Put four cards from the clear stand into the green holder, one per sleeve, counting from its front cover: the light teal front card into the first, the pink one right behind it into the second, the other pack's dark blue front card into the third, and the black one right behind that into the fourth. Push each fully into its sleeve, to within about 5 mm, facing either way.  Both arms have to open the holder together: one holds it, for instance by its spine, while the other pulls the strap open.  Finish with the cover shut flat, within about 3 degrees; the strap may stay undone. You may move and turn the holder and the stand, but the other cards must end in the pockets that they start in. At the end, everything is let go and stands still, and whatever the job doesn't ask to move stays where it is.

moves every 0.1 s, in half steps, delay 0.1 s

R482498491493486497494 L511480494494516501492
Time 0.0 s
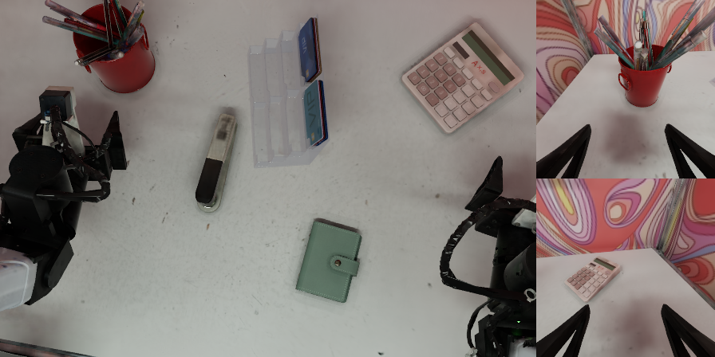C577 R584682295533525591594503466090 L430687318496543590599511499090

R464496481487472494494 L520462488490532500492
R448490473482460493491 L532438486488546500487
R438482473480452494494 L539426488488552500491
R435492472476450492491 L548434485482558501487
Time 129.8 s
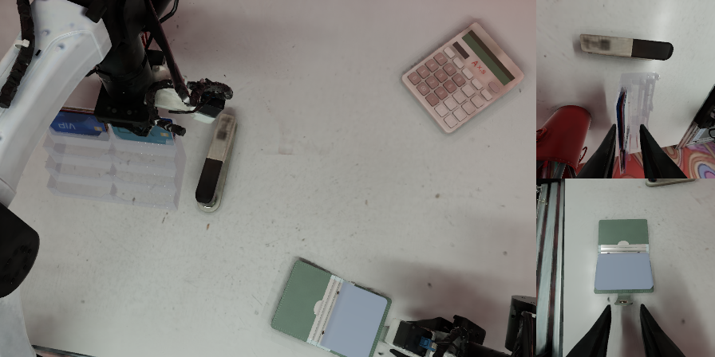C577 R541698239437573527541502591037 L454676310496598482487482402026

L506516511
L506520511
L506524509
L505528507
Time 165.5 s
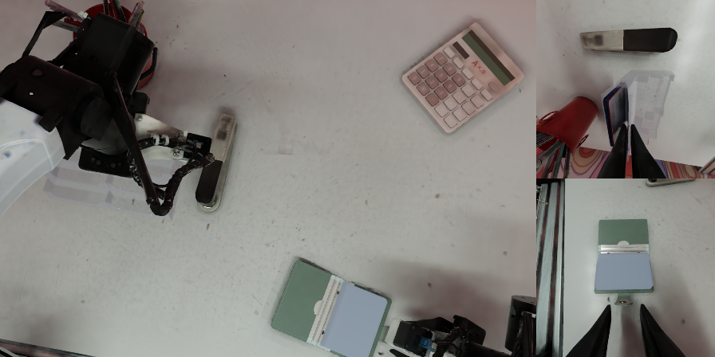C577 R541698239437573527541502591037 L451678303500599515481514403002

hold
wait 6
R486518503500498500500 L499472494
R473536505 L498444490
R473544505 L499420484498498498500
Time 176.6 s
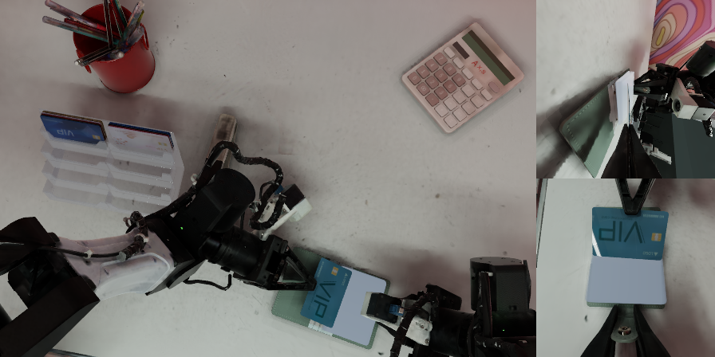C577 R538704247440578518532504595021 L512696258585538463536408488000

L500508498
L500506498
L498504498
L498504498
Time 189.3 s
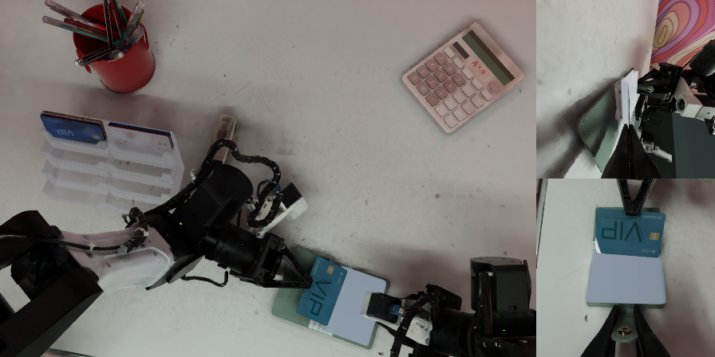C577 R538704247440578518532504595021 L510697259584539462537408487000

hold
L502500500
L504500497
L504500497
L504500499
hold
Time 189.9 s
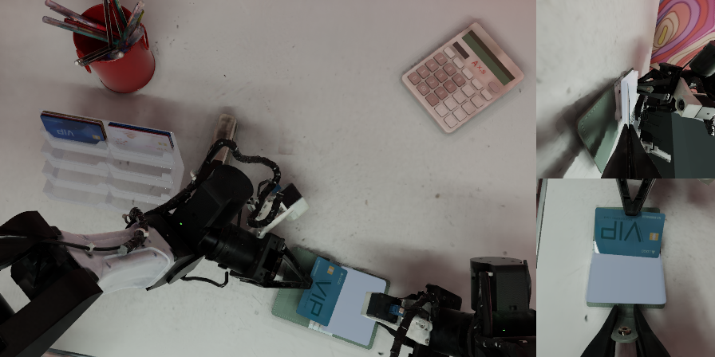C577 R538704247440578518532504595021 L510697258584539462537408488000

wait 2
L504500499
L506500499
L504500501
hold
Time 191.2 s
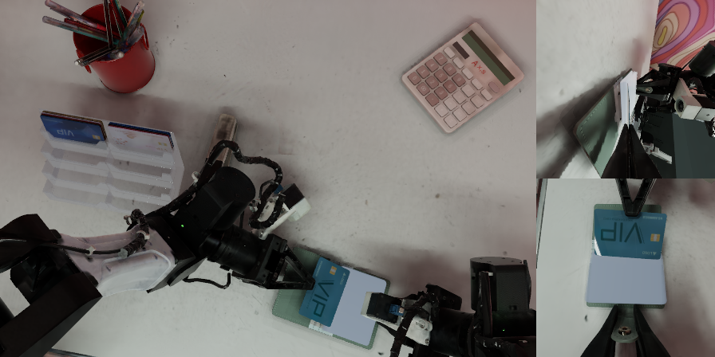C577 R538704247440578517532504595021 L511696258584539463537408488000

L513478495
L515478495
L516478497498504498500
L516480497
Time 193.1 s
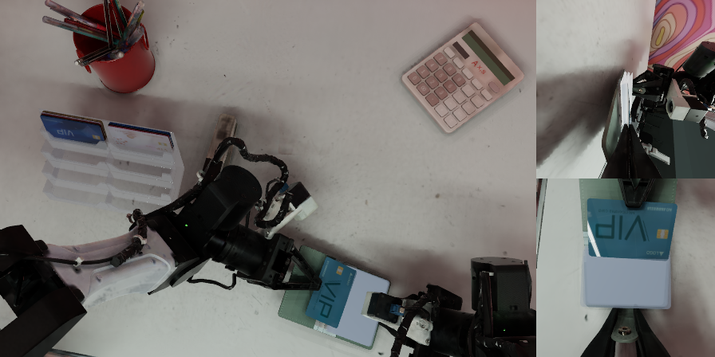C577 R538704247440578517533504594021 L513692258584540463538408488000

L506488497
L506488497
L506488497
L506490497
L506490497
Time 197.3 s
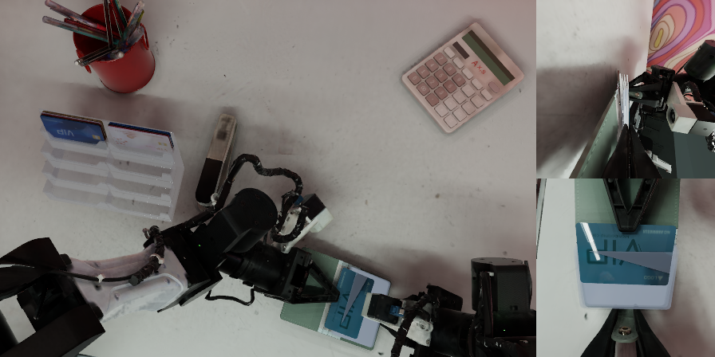C577 R538704247441579517532503595021 L519693254586539466537408488000

L516512499
L516512499
L512510500
R496498501 L510508500
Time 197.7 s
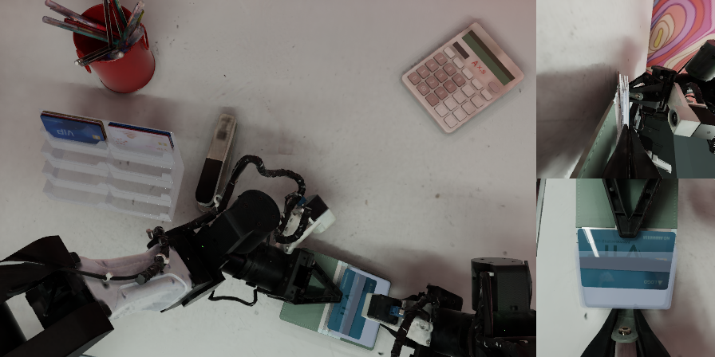C577 R538705247441579517532503595021 L520693254586538466537408488000

R496498501 L510506500
R496498501 L508506500
R496498501 L508506500
R496498501 L508506500
R496498503 L508506500
R496498501 L508506500
R496498501 L508506500504498499514
R496498501 L508506500504498499509
R496498501 L506506501502500500505
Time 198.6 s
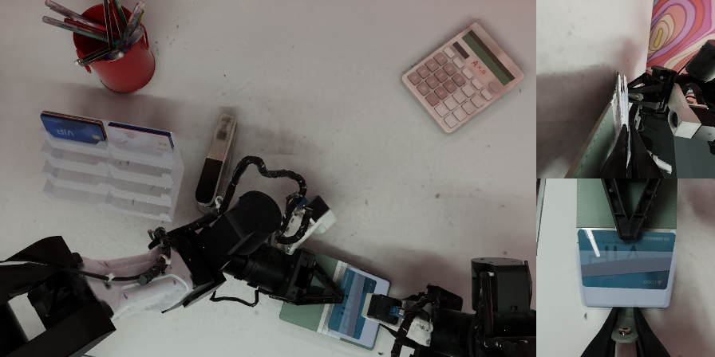C577 R538705247441579517532503595021 L521693253586538466536408488006

R496498501 L495510507
R496498501 L495506507
R496498501 L495504507
R496498501 L495504505
R496498503 L496504503
R496498501 L496504501
R496498501 L496504501
R496498501 L498504500
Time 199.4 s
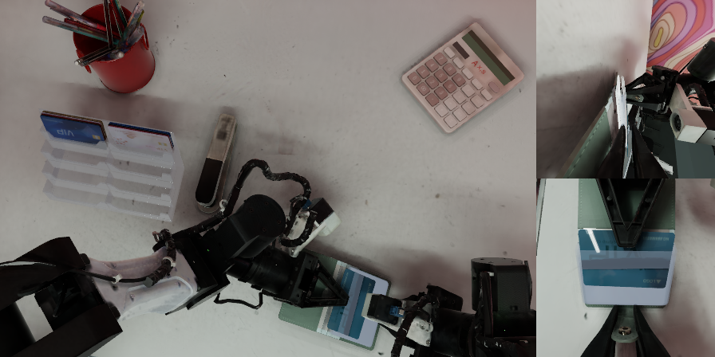C577 R538705247441579517532503595021 L522694253586538466536408487006

R496498501
R496498503
R496498503
R496498501
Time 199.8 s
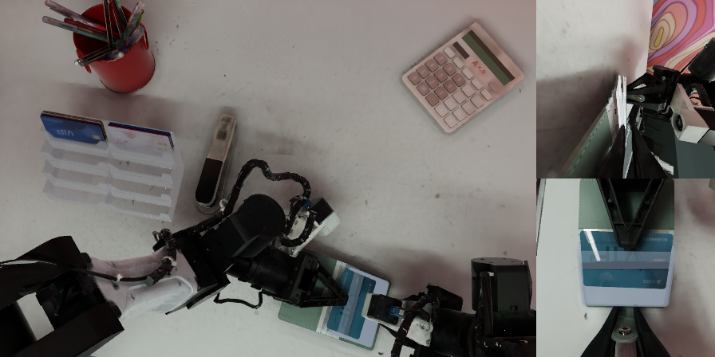C577 R538705247441579517532503595021 L522694253586539466536408487006

R496498501
R496498503 L492508502
R496498501 L485516505
R496498501 L477520507503498506500
R496498501 L470522504504498511500
R496498501500500502508 L465520499506496519500
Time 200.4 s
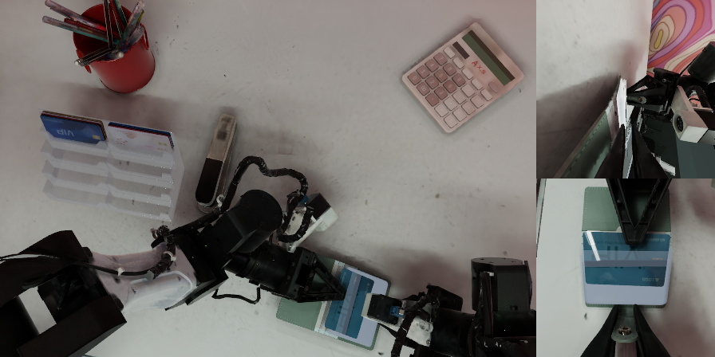C577 R538705247441579517532503595021 L521695255586539467536408486006

R496496501 L457522498507494527500
R498496500500502502516 L461498499512494539507
R498494502500502500515 L465474499515494548507
R518488499500502502509 L477466496519494555513
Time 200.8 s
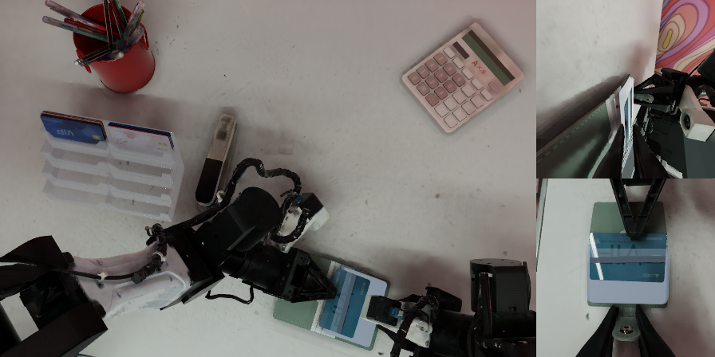C577 R538705246441579516531504595030 L518696256582548470545412482011

R542480496 L480472490522492559510
R559468491506512501500 L475504474522490563516
R565458487510520500500 L466530470523486567511
R563446488515528501500 L464536474527484566518
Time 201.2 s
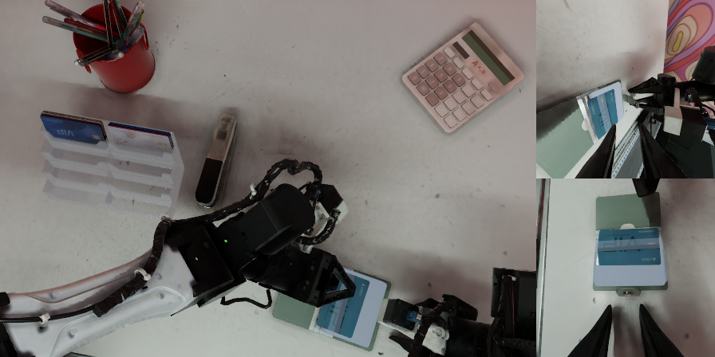C577 R545702243442579520540506592035 L522688255570569480563428471032

R560446482511534504500 L472526481532482561512
R553450478507534507500 L475520488533482557518
R545456479506530509500 L472524493531480553512
R533460483506524509500 L465534499526480550507
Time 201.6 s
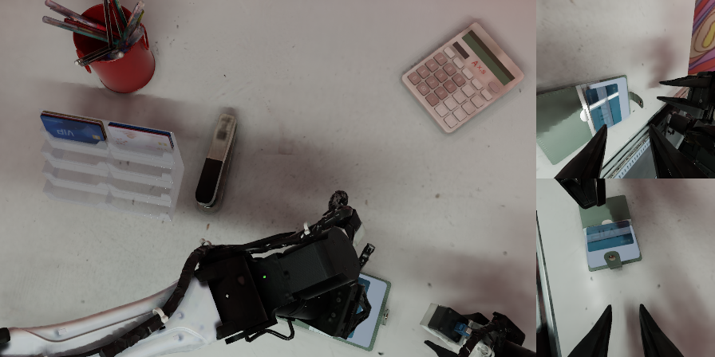C577 R555696240448578535559503581035 L525687251556583494575446462055

R517470493507512507500 L462540495527478554512
R507474503509504502500 L466536492531478555512
R504478509510498500500 L472528491533480555518
R505478515512498500500 L466524494532480551512
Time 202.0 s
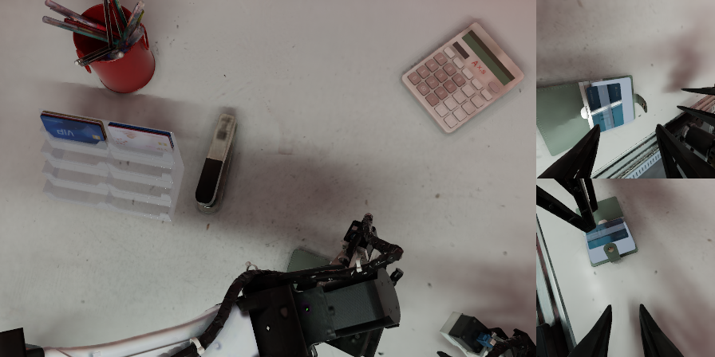C577 R557695237448577537564507577035 L528690247541591507585465460072

R507480517512498500500 L458524502530480549506
R508480519514500497500 L452522505530480547511
R508480519512500498500 L454520503531482545511
R507484515510500498500 L455516500531482545507
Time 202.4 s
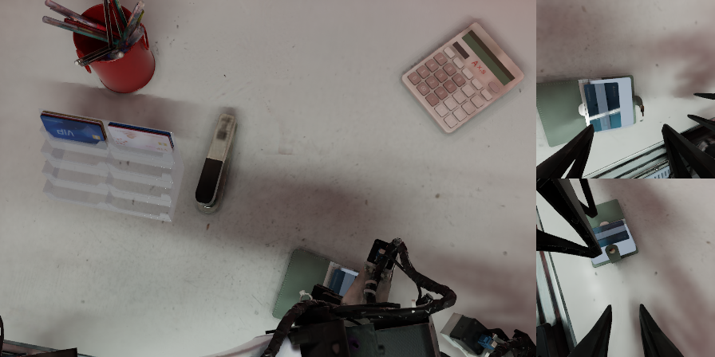C577 R557694238447576538563505577035 L530691246529594518590480460086

R506490511506500499500 L454514503526484540500
R503498504 L451512508521486533500
L443508513515488526500
L448506514512490522500
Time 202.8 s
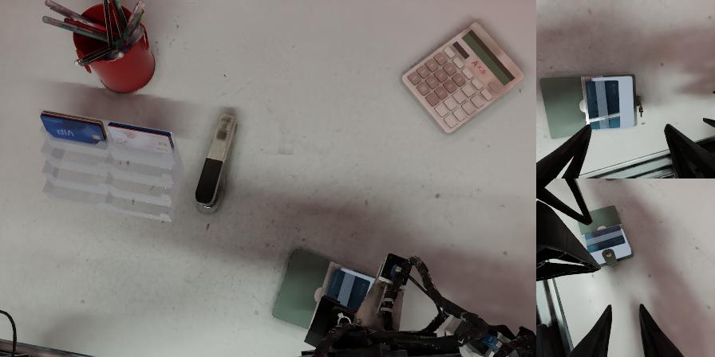C577 R557692239448575541563502577035 L530692245519595526592492462089

L453506511510492520500
L457506510510494518500
L463504507509494517500
L470504504507496513500
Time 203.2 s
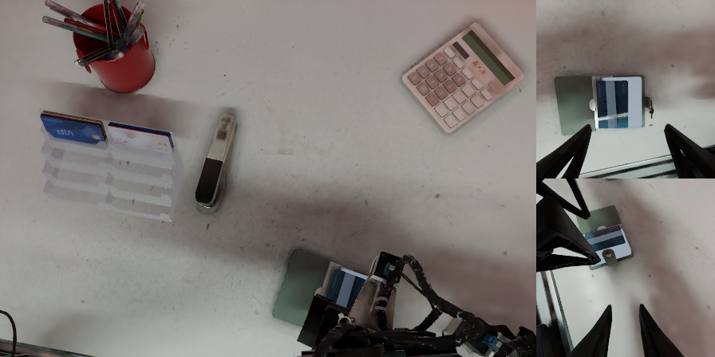C577 R557692239448575541563502577035 L527693246514594530594497465089

L480504500504498509500
L487504498
L494504499
L498504498
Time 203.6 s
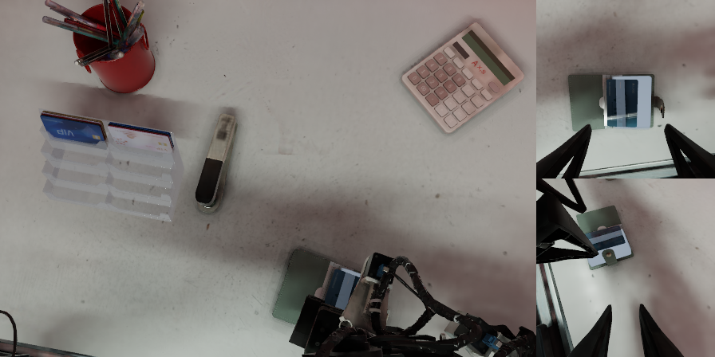C577 R557692239448575541563502577035 L524693246509594532594502466089

hold
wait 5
L504516497
L507528497
L509534496
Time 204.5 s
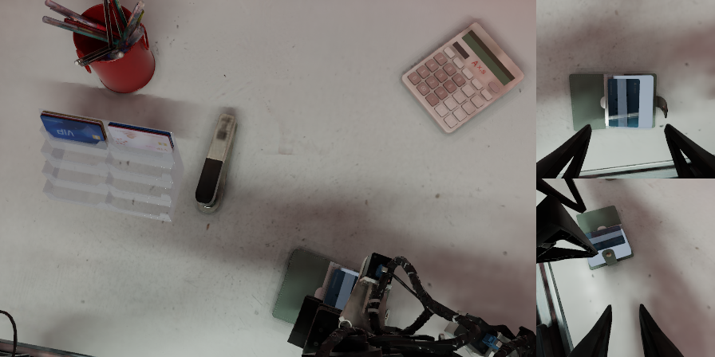C577 R557692239448575541563502577035 L524694246509594532594503466089

L509526496
L512520498
L514514499499498494500
L512516500499498494500
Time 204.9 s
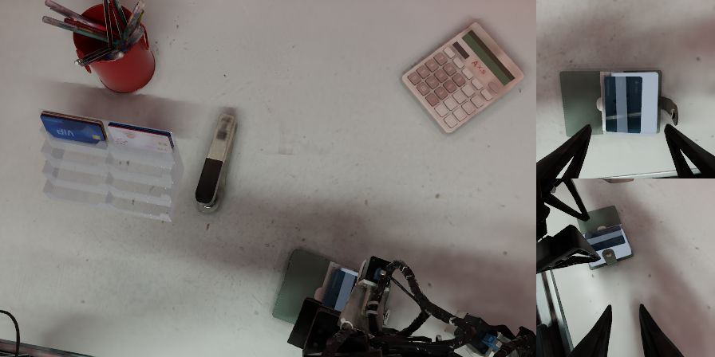C577 R557692239448575541563502577035 L524698246507594532594504466089

L510516498
L508518498
L510518498
L510518498
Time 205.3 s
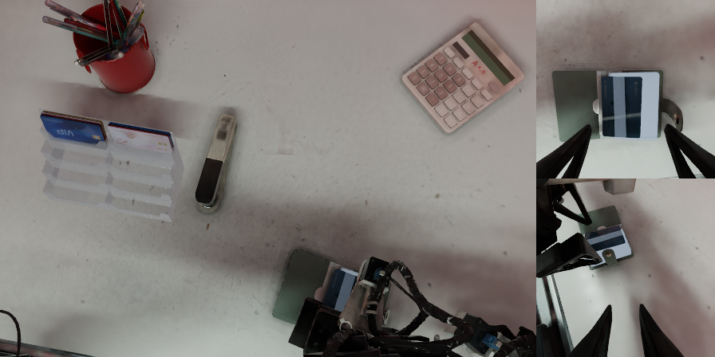C577 R557692239448575541563502577035 L524700246508594532594504466089

L508512498
L510506498
L508502498
L508500498
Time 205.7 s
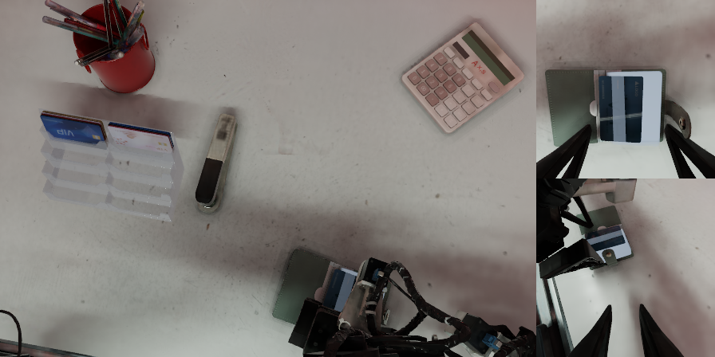C577 R557692239448575541563502577035 L524702246508594532594504466089

L508502498
L508502498
L506502499
L504502499
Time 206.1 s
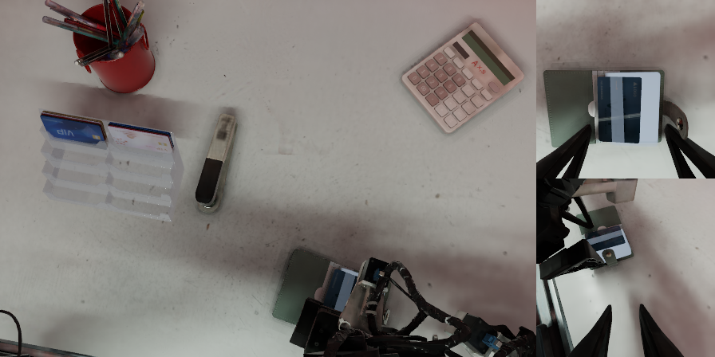C577 R557692239448575541563502577035 L525702246509594532594503466089

hold
hold
hold
hold
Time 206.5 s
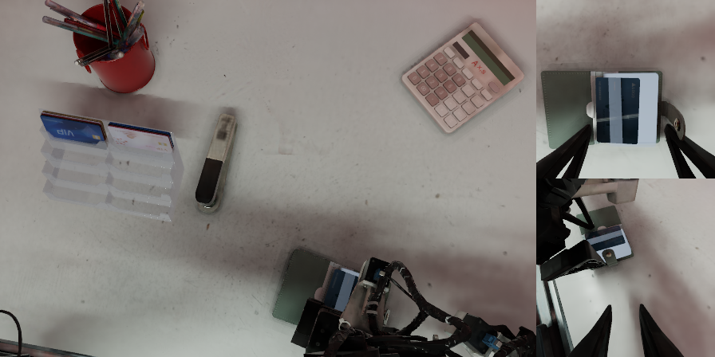C577 R557692239448575541563502577035 L525702246509594532594502467089

L500500498498500500493
L500500498498500500493
L500500498498500500489
L500500498500500500493
L502500500500500500491
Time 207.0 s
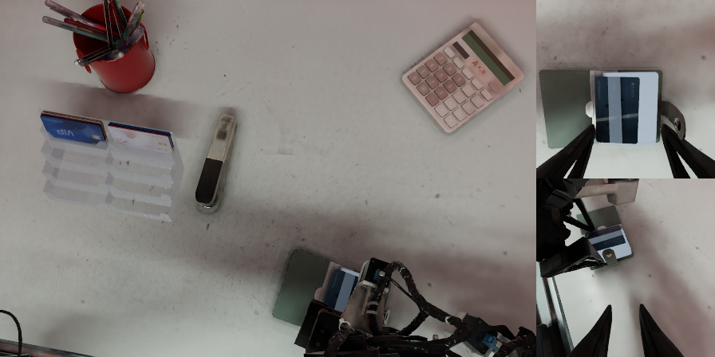C577 R557692239448575541563502577035 L525702245509594532594502467076

L504500499500500500495
L506500499500500500493
L508498498500500500495
L508496498500500500492
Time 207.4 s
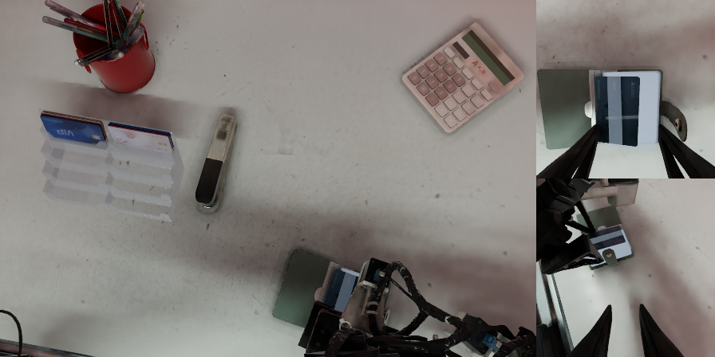C577 R557692239448575541563502577035 L526703245509594532594502467069

L508496498500500500495
L507496497500502502493
L507496497500502502495
L506496497500500502493
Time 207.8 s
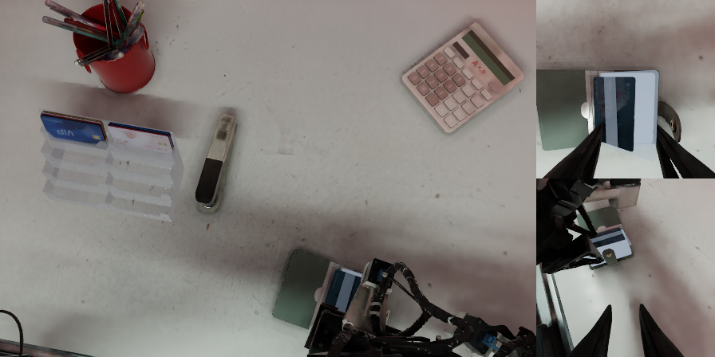C577 R557692239448575541563502577035 L527703245510594531594501467060

L504496497
L504498497
L504498497
L504498497
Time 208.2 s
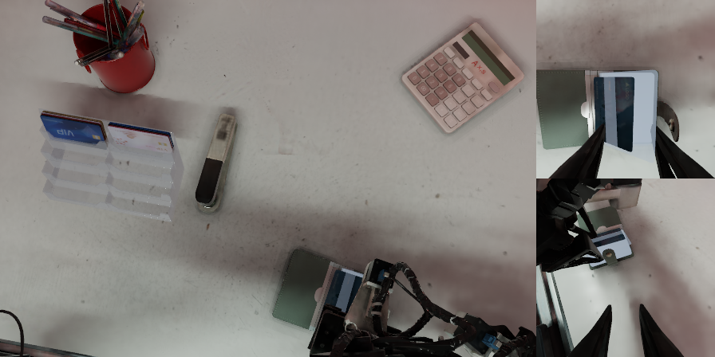C577 R557692239448575541563502577035 L527703245509594531594502467054

L504498497
hold
hold
hold
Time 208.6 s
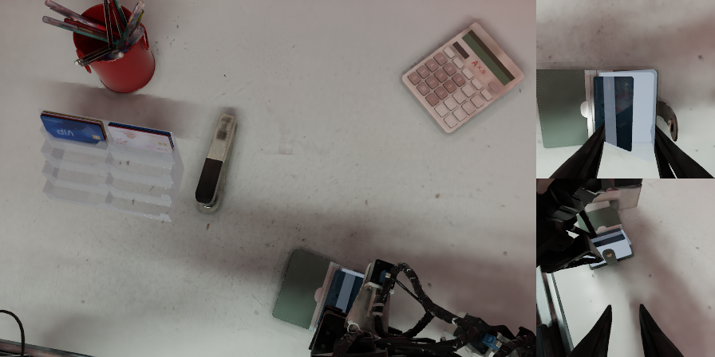C577 R557692239448575541563502577035 L527703245509595531594502467054

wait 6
L500496502
L498496502
L498494502500500500511
L496492503500500498511
L494492503500500498515
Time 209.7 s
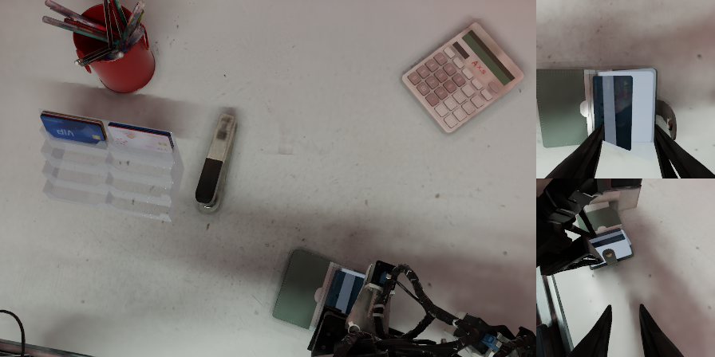C577 R557692239448575541563502577035 L527702245509594532594502467062

L493492505500500500509
L491492506500500500513
L489492506500500500509
L487492507500500500513
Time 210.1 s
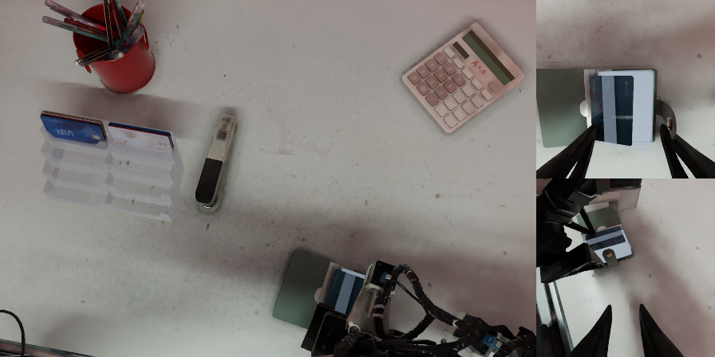C577 R557692239448575541563502577035 L527702245509594532594502466079

L485492507500500500508
L487492507500500498505
L489490508
L493486507
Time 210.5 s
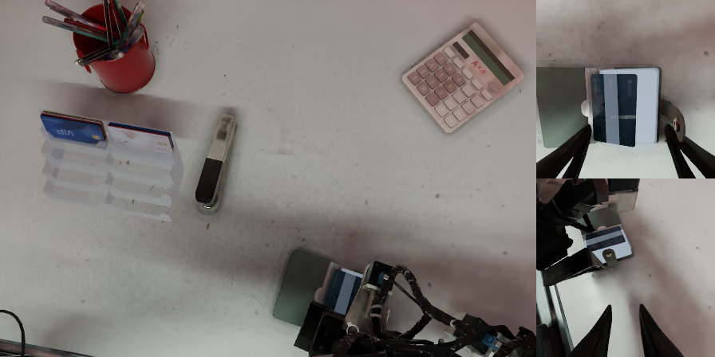C577 R557692239448575541563502577035 L526704245508595531594503466089

L495482507
L499480504
L501480504
L503486504
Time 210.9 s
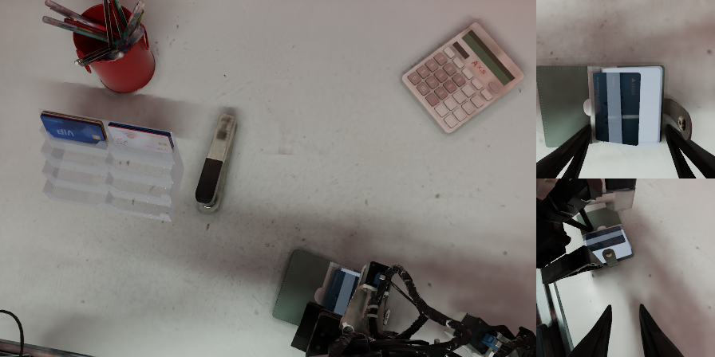C577 R557692239448575541563502577035 L525703244509595531594503466089

L498494502
L498502502
L496504503
hold
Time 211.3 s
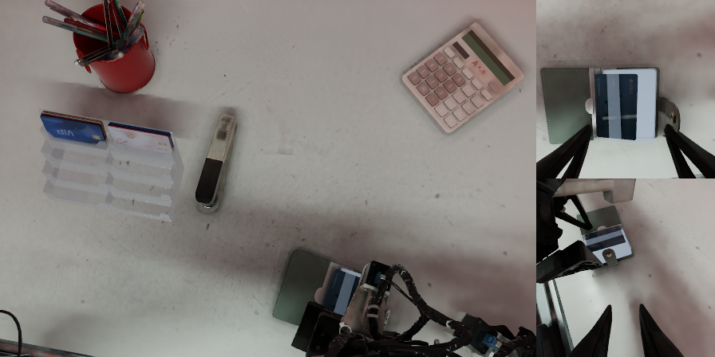C577 R557692239448575541563502577035 L526701244510594531594501466089

hold
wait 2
L500504502499500494500
L501508504496500489500
L503506504496500489500
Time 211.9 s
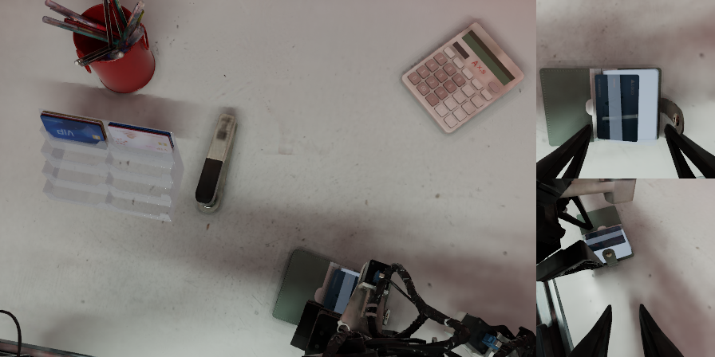C577 R557692239448575541563502577035 L525702245510595531594501466089

L511498502498500490500
L516492499498502492500
L512492498499502494500
L507494497
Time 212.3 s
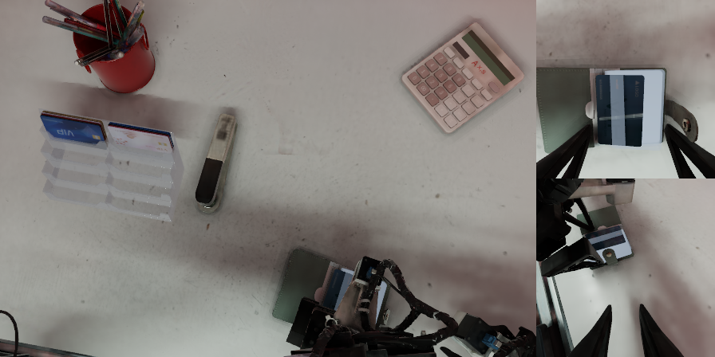C577 R557692239448575541563502577035 L525703245513595529594498466089

L506492499
L504494499
hold
hold
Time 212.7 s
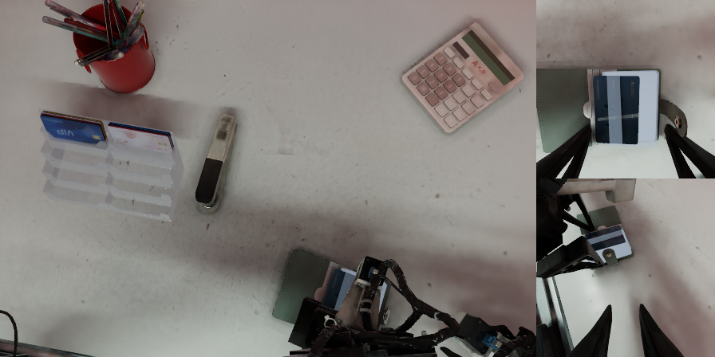C577 R557692239448575541563502577035 L525702245515594529594496466089

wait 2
L500502500500500500492
L500502500500500500492
L500502500500500500487
L500500500500500500492
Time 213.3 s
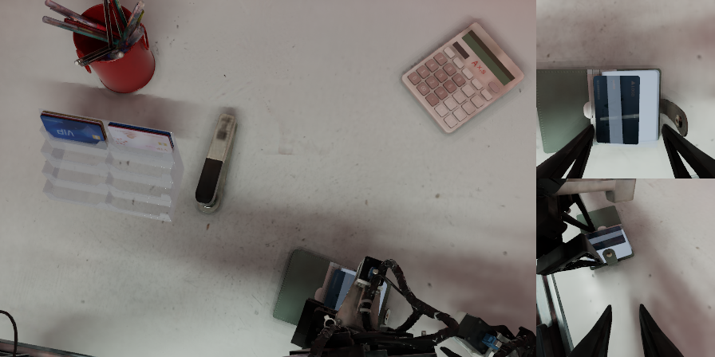C577 R557692239448575541563502577035 L525702245515594529594496466080

L502500500500500500491
L502502500500500500495
L502502500500500502493
L502502498500500502495
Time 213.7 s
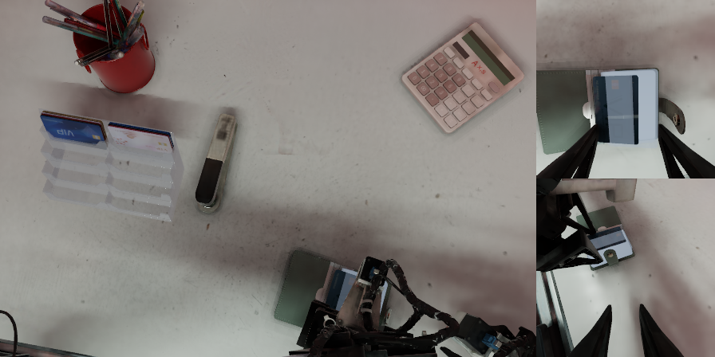C577 R557692239448575541563502577035 L526702245516594529594495466069

L504502497501500504492
L504502497501500504495
L504504497501498504493
L504506499501498504495
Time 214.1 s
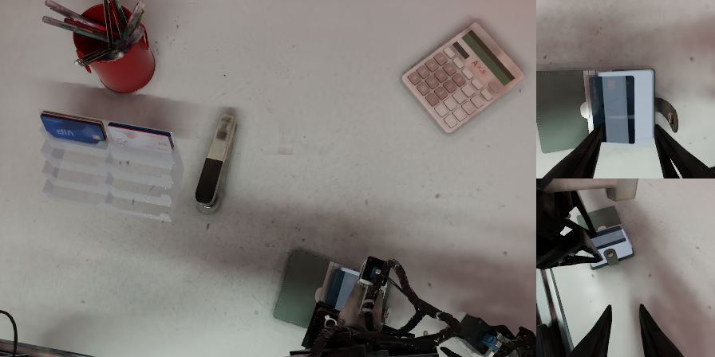C577 R557692239448575541563502577035 L527702245517594529594494466060

L502508500501498504494
L502508500
L500510500
L500510500
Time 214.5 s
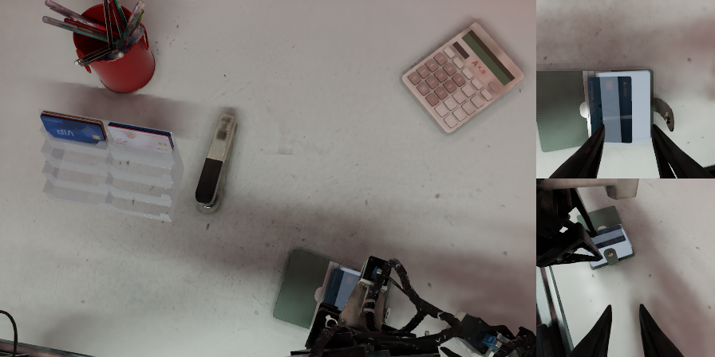C577 R557692239448575541563502577035 L527701245517594529594494466055

L500510500
L500512500
L498510500501498504495
L496508501501500504495
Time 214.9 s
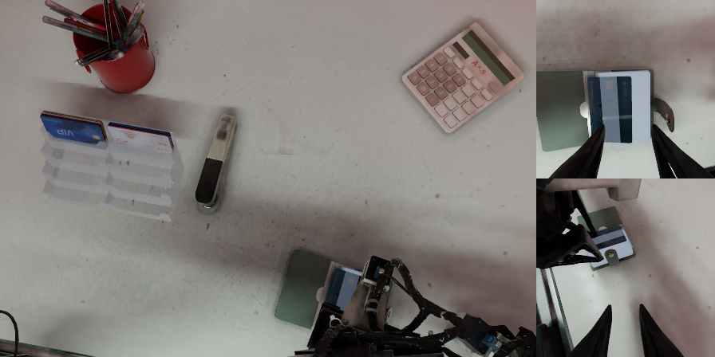C577 R557692239448575541563502577035 L528701245516594529594494466054

L494508501
L492508502
L492508502
L492508502
L492508502
L492508502
L492506502
L492506502
L492506502
L492506500
L494506499
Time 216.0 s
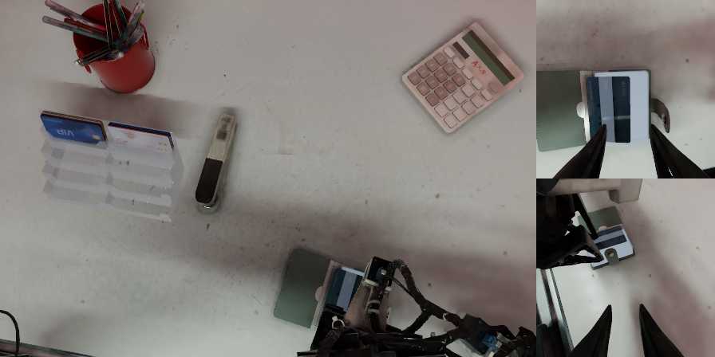C577 R557692239448575541563502577035 L528701245516594530594494466050

L493506497
L493502497
L493498497
L494496499
L494492499
L494490499497500505511
L492488500495500507511
L494486501495500507519
L500480502493500505513
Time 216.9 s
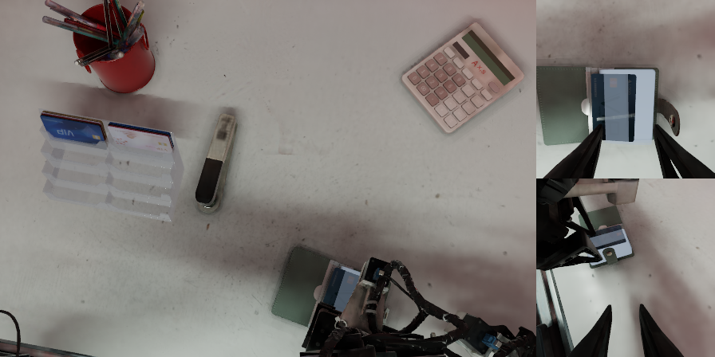C577 R557692239448575541563502577035 L525702245510595529594501466066

L505476503493500503519
L509472504490500500512
L513474502491500496507
L518474499492502491500
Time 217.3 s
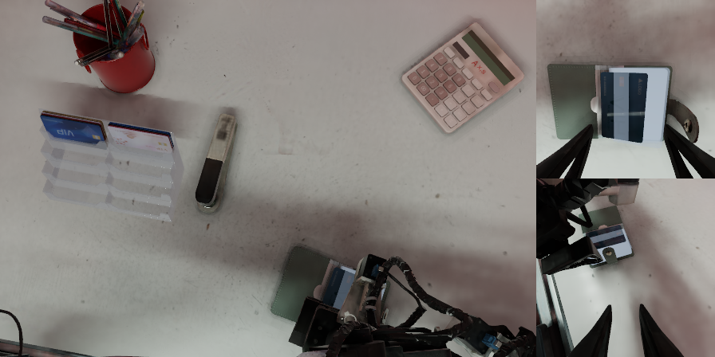C577 R557692239448575541563502577035 L523702246503596528594507467085

L522474498494502489500
L526474497496502489500
L526476497495502487500
L528476497495502487500
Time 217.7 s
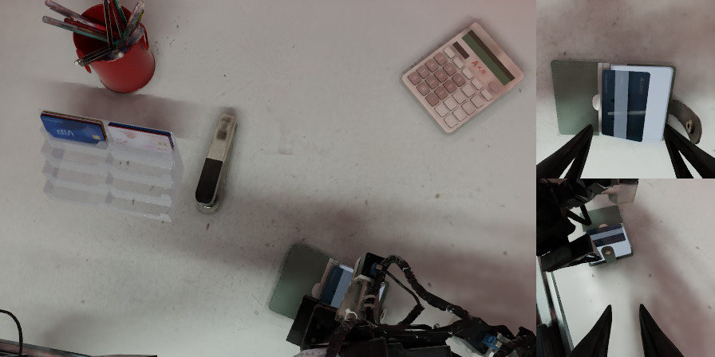C577 R557692239448575541563502577035 L522702246501596527594508466085

L526476497495502487500
L524478499497500486500
L518480501498500488500
L513484502500500492500
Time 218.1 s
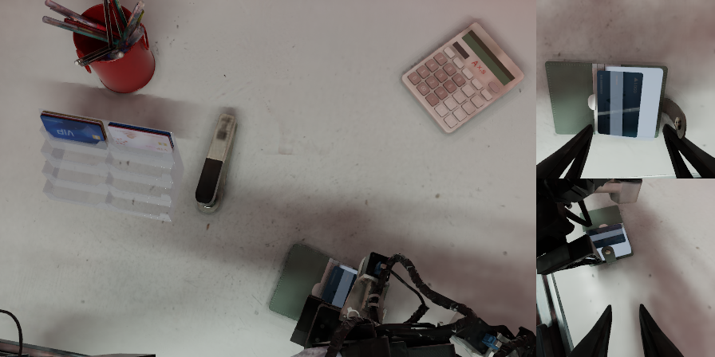C577 R557692239448575541563502577035 L524701245504597525594505466085

L511484502501500494500
L508484500
L506484501
L504488501
